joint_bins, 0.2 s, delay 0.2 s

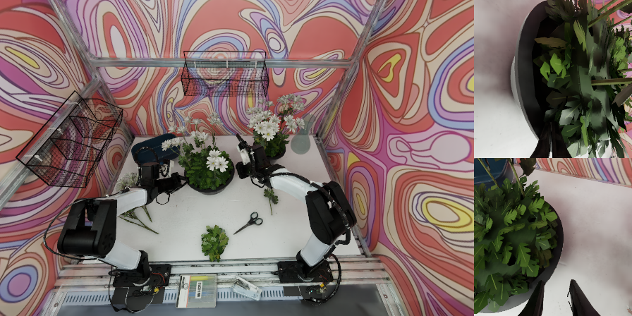R joints 29 95 62 -6 -5 6, 406 -68 139, 63 45 -63, 47 -87 -14, 22. L joints -5 87 38 8 36 -33, 364 176 90, 55 -64 -54, -5 -67 74, 4. Camera -145 -34 857, 64 -2 -77, -2 -100 1

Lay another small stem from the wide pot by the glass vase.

128 149 133 166 115 127 83 128 128 128 128 128 128 9
